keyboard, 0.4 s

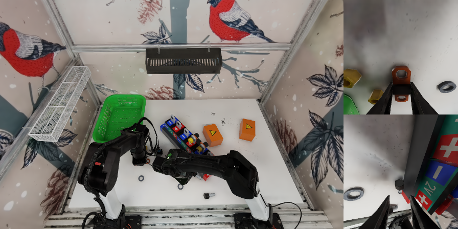R 92 825 319, 41 86 28, 60 -49 63, 36. L -164 874 397, -1 100 1, 14 1 -99, 31. Camera 887, 0 77 64, 100 0 0

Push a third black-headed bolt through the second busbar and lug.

R> d6 f10 w6 k3 e3 l3 x1 L> x31
